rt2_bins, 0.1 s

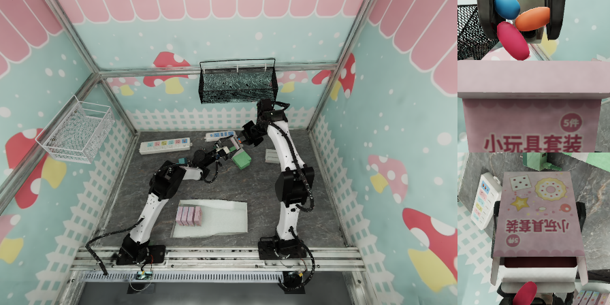R 421 -151 255, 27 59 -76, -61 -51 -61, 25. L 466 -123 181, 35 -87 36, -61 -50 -62, 65. Camera -152 -93 922, 60 0 -80, -3 -100 -2

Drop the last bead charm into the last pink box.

0 129 128 126 128 128 128 196 128 128 128 128 128 128 89
